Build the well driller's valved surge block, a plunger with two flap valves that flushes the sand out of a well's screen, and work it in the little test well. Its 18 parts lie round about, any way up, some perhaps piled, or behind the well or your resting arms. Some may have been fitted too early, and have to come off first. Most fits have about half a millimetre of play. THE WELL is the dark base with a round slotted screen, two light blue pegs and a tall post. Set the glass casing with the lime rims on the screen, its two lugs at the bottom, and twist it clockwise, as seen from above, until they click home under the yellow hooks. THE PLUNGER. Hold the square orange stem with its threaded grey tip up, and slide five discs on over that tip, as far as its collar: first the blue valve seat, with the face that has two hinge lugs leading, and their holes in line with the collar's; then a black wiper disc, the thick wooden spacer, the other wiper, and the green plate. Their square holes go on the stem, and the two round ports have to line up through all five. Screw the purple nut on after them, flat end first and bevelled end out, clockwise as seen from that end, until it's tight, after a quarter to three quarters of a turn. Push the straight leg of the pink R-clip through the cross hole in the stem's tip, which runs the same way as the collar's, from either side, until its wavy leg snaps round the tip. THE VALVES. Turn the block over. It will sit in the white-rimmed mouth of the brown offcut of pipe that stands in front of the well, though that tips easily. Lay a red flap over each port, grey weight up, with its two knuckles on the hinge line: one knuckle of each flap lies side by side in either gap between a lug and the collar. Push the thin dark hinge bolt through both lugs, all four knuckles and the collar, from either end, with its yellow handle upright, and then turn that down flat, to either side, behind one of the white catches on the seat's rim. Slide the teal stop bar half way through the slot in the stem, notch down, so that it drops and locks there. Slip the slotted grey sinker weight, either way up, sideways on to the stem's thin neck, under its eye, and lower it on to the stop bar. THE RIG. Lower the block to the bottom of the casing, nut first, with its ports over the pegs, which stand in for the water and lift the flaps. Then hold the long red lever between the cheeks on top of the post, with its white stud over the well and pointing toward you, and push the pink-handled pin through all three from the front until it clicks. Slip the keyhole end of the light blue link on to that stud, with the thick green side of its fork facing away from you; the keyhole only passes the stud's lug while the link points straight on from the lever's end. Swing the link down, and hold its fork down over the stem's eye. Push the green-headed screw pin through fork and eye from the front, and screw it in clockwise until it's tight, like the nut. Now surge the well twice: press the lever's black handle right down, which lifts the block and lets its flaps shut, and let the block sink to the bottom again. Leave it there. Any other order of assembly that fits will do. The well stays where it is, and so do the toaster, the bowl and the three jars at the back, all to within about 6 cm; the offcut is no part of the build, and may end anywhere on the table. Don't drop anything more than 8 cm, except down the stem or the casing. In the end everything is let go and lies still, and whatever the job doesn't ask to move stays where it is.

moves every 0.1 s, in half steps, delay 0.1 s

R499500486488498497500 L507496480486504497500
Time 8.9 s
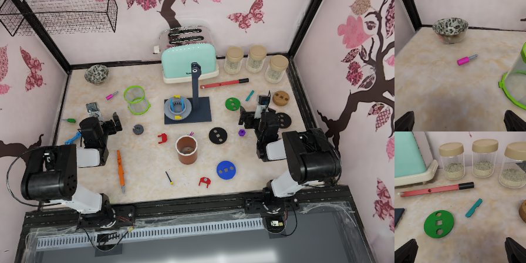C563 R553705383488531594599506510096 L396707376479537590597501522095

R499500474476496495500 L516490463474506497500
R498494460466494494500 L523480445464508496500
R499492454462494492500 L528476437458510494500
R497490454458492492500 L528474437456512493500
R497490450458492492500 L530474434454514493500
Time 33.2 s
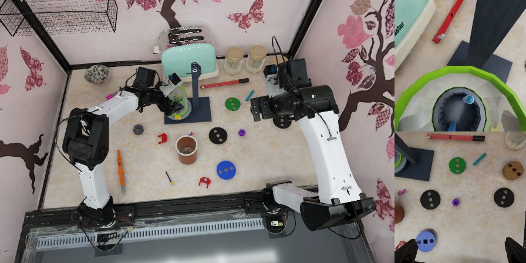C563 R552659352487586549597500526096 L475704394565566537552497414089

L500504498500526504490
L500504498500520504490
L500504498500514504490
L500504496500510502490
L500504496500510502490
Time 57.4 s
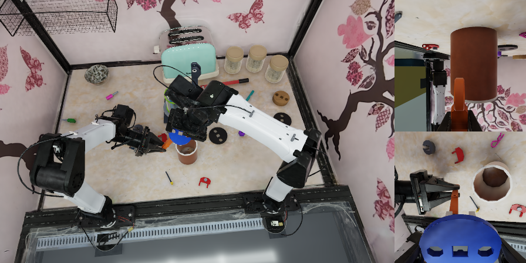C563 R482666332459591508590541489077 L467702334589544487514501599014

R480494503
R482494503
R484494503
R490496503
R494496504
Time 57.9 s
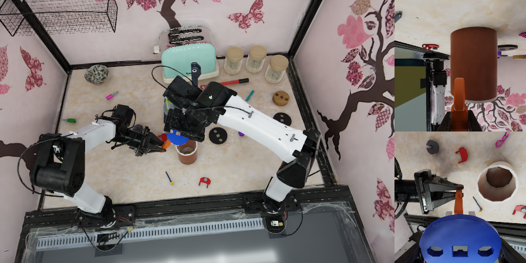C563 R480666332458590508590543489077 L467702334589544487514501599014

R496494502
R498494502
R498494502
R498494500
R500494500
hold
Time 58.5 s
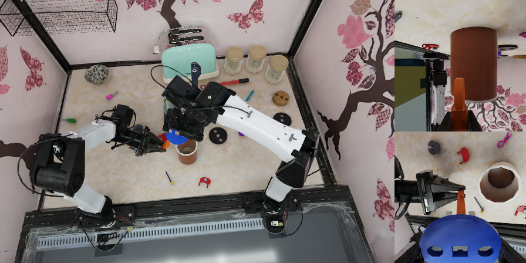C563 R479666333457590509589544489077 L467702334589544487514501599014

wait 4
R498506500
R496512500
R492518500
R490526501
R492532500
R494534502
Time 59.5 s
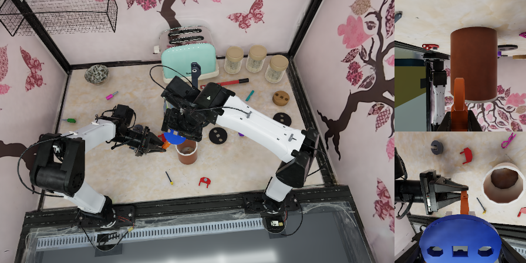C563 R478666333456589509589545490077 L467702334589544487514501599014

R494528502
R494528502
R494532502
R496534500
R498528500
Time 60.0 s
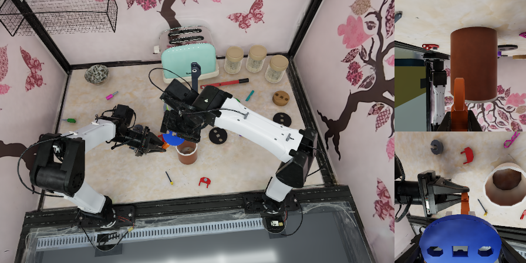C563 R476669333455589509589545490077 L467702334589544487514501599014

R500522500
R500520502
R500520502
R500518502
R500516502
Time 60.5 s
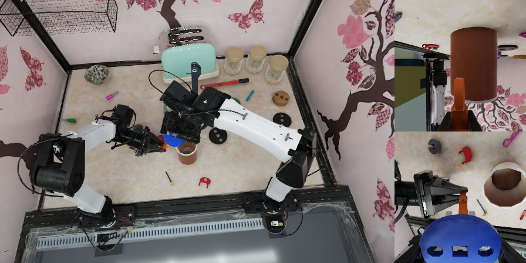C563 R476670333456589509589545490077 L467702334589544487514501599014

R500510502
R502506500
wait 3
R502506500
R500510502
R498512502
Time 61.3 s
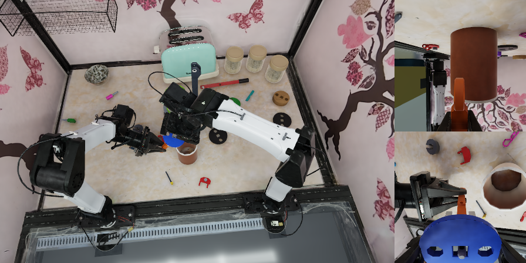C563 R476672333457590509589544489077 L467702334589544487514501599014

R494512504
R492512504
R492512504
R490514503
R488516503
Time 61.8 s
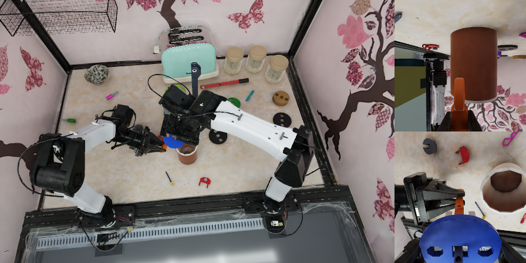C563 R476675333457590508589543489077 L467702334589544487514501599014

R488516505
R488516503
R490516503
R490516503
R494514504
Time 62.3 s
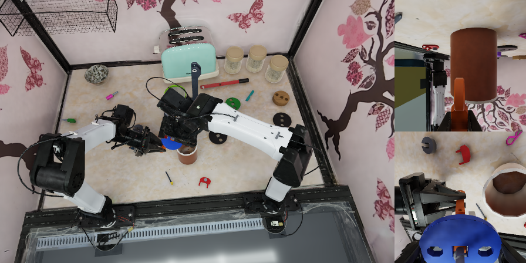C563 R474678333457590508589544490077 L467702334589544487514501599014

R496508504
R498504504
hold
hold
hold
R500500502500500500520
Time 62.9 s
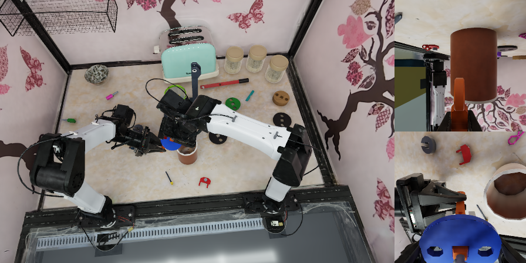C563 R473680333457590508589544490077 L467702334589545487514501599014

R500500502500500500520
R500500502500500500518
hold
hold
hold
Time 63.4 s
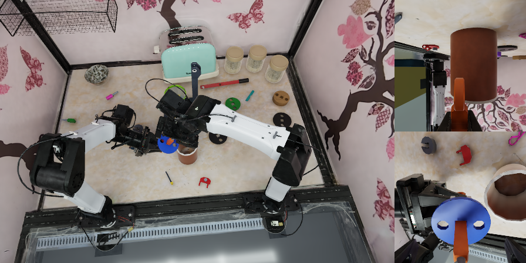C563 R473680333457590508589544490095 L467702334589545487514501599014

R510484497
R520470495498500498500
R527456492
R527440492
R526432494
R528430494
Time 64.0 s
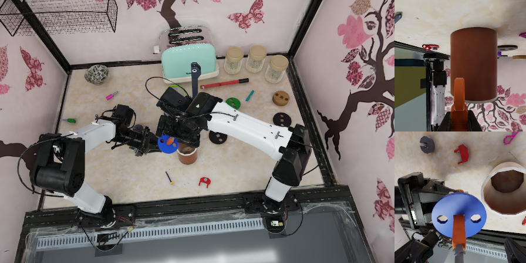C563 R475676333458591508590542489095 L467702334589544487514501599014

R524444493
R521462491
R517474489
R515476491
R510474493502496504500
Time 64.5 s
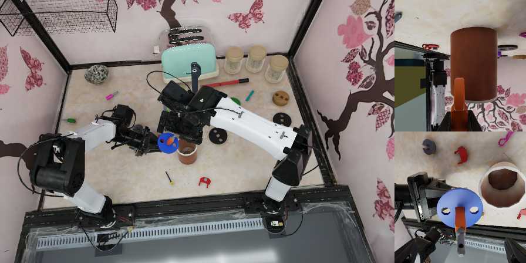C563 R477672333459591508590541488095 L467702334589544487514501599014

R508474494504496506500
R506474494504498506500
R504478496504498506500
R502488498
hold
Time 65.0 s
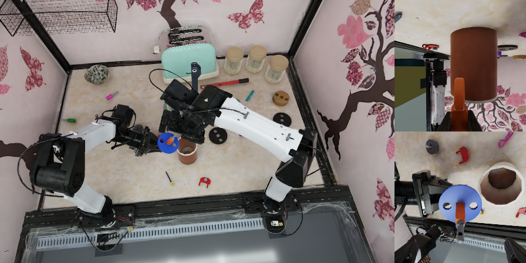C563 R478668332457590509590543490095 L467702334589544487514501599014

hold
hold
R498504500
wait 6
R512512527502504498500
R523522553504508496500
R534532574508512494500
R527530558506508492500
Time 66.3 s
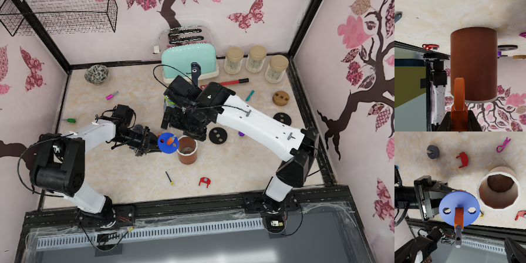C563 R480669337457590511589544487095 L467702334589544487514501599014

R527532556508506492500
R531534562511506491500
R540544574511508489500
R535538562509508490500
R537540558507506488500
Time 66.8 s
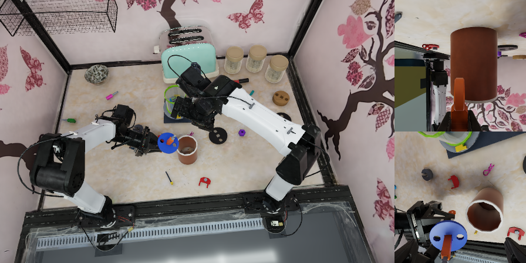C563 R487673349461590517589542483095 L467702334589544487514501599014

R543542559507506488500
R552546565507508486500
R543542553505506488500
R543540551505506488500
R547542551505506486500
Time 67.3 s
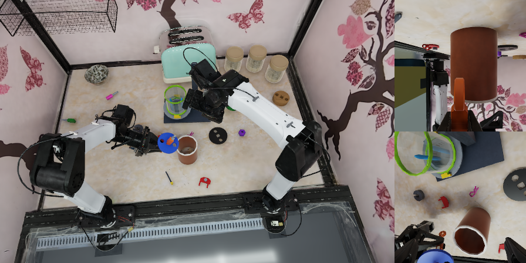C563 R497677360466591523590539478095 L467702334589544487514501599014

R559548557505508486500
R549542547505506486500
R552542543505506486500
R556540543505506486500
R567546548503508486500
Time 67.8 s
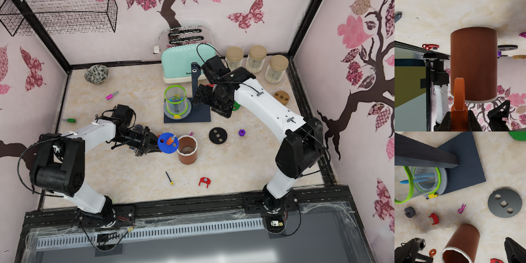C563 R506682368472592527590535474095 L467702334589544487514501599014

R556540539503506488500
R558542537503506486500
R560544533501506486500
R572546538501508484500
R560540532501506486500
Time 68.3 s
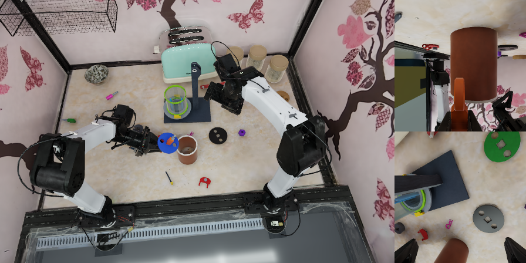C563 R518687375478593530590531470095 L467702334589544487514501599014

R563542528501506486500
R565542524499506486500
R577548526499508486500
R565540524499506488500
R565542518499506486500
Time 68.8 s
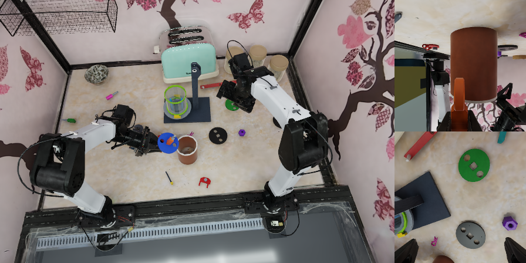C563 R531692381485594532589526463095 L467702334589544487514501599014

R567542516497506486500
R579548517497506486500
R565540514497506488500
R570542508497506486500
R570542506497506486500
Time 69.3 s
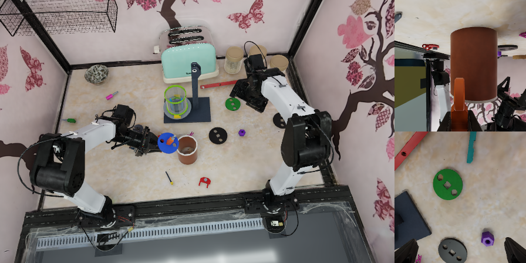C563 R545697384492594532588522458095 L467702334589544487514501599014

R582546503495506486500
R568538504495506488500
R570540500495506488500
R570542496495506488500
R581548491493506488500
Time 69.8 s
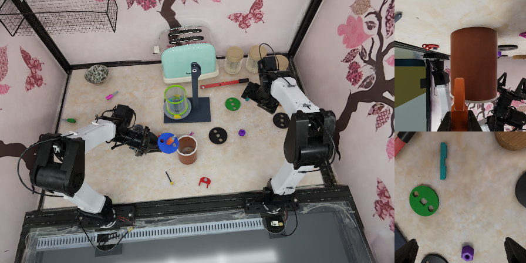C563 R558701385498595531587517453095 L467702334589544487514501599014

R567540492493506488500
R567540490493506488500
R569542486493506488500
R577546480491506487500
R567540482491506489500
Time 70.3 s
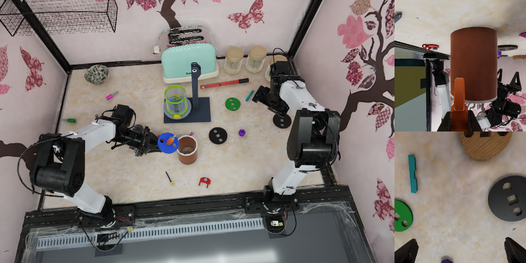C563 R571706384505596529585512448095 L467702334589544487514501599014

R555536481491504489500
R543534480490502491500
R539534478490502493500
R535534478490502495500
R533532480490502495500
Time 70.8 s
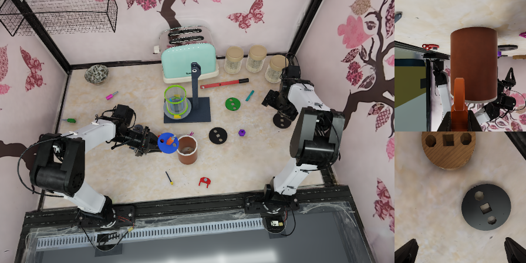C563 R581710381509596526583507444095 L467702334589544487514501599014

R525530481492502496500
R521528483492502496500
R519526483492502496500
R519524485492502496500
R521526483492502496500
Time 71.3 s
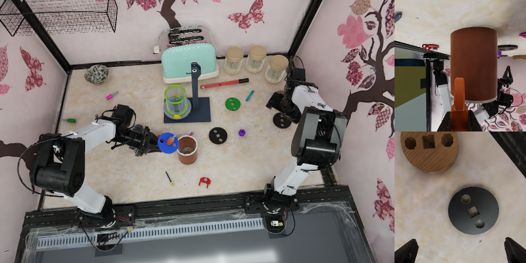C563 R586712380511596525582506443095 L467702334589544487514501599014

R515526483490500495500
R511524485492500498500
R505522488492500498500
R505520488492500498500
R505520488492500498500
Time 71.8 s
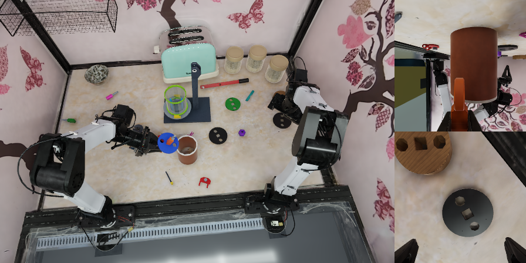C563 R587712379511596524582505443095 L467702334589544487514501599014

R503520488492500498500
R503518490494502498500
R502512492
R502504498
hold
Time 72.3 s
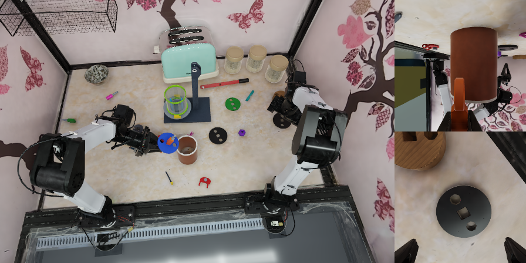C563 R588715377512597521582502443095 L467702334589544487514501599014

hold
hold
hold
R506516506502500500500
R511532513504500498500
R511532513
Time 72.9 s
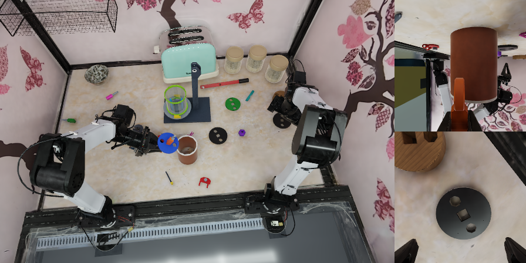C563 R588716378513597522582502443095 L467702334589544487514501599014

R511534511502500496500
R511526515504500496500
R513524513504500496500
R510520509
R510516507
